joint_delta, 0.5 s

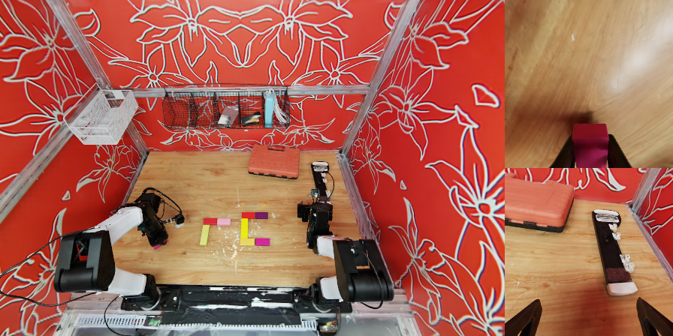R joints 3 81 17 37 12 -4, 353 -324 86, 88 -16 -44, -11 -98 15, 93. L joints 4 84 43 -49 -1 60, 212 320 32, -1 0 -100, -82 -58 1, 28. Camera -121 -82 899, 64 3 -77, 1 -100 -2

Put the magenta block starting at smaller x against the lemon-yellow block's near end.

R500500500500500500501 L218449575380499393487
